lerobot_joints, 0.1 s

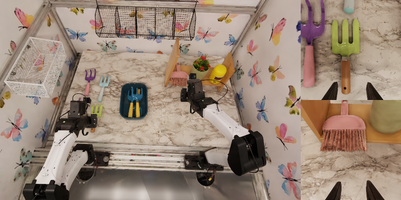R joints 20 75 48 -17 14 13, 354 -213 147, 72 3 -69, 2 -100 -1, 38. L joints 0 42 32 -52 0 -1, 185 303 98, 46 1 -89, 2 -100 0, 44. Camera -126 -6 914, 48 0 -88, 3 -100 2
{"right_j1.pos": 20.4, "right_j2.pos": 75.0, "right_j3.pos": 48.1, "right_j4.pos": -17.3, "right_j5.pos": 13.7, "right_j6.pos": 12.8, "right_grip.pos": 40, "left_j1.pos": 0.3, "left_j2.pos": 42.2, "left_j3.pos": 32.3, "left_j4.pos": -52.1, "left_j5.pos": 0.4, "left_j6.pos": -1.3, "left_grip.pos": 47}

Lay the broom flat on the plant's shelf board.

{"right_j1.pos": 20.6, "right_j2.pos": 72.5, "right_j3.pos": 46.1, "right_j4.pos": -18.9, "right_j5.pos": 14.2, "right_j6.pos": 13.3, "right_grip.pos": 41, "left_j1.pos": 0.3, "left_j2.pos": 42.2, "left_j3.pos": 32.3, "left_j4.pos": -52.1, "left_j5.pos": 0.4, "left_j6.pos": -1.3, "left_grip.pos": 48}
